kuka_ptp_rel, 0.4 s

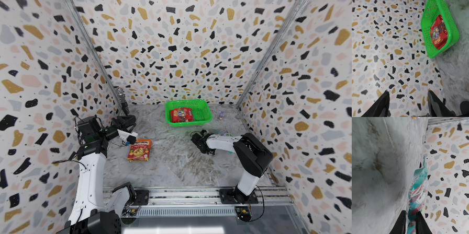R joints 39 107 57 -46 64 14, 315 -258 89, 50 -77 -40, 19 -35 92, 12. L joints 23 59 54 -19 65 113, 302 273 327, 73 -66 -19, -15 11 -98, 52. Camera -57 64 791, 64 -2 -77, -1 -100 2

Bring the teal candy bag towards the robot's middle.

R: PTP_REL {A1 -1.54, A2 -18.43, A3 -18.30, A4 42.08, A5 -4.89, A6 -45.03}
R: GRIP(0.0)
L: GRIP(53.2)
